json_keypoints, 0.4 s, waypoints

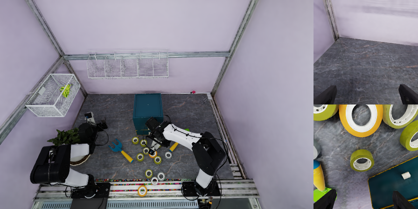R 275 -85 74, 29 0 -96, 52 84 16, 86. L 398 338 129, 96 10 -27, 12 -99 7, 92. Camera -115 -65 899, 64 0 -77, -1 -100 -1
{"right": {"points": [240.1, -85.0, 189.4, 247.3, -128.9, 66.1, 301.8, -40.1, 82.8]}, "left": {"points": [283.1, 326.5, 161.5, 404.9, 282.9, 132.9, 390.9, 394.0, 124.5]}}

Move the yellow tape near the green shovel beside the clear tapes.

{"right": {"points": [235.9, -60.9, 183.9, 245.3, -119.1, 67.1, 276.5, -19.5, 66.6]}}
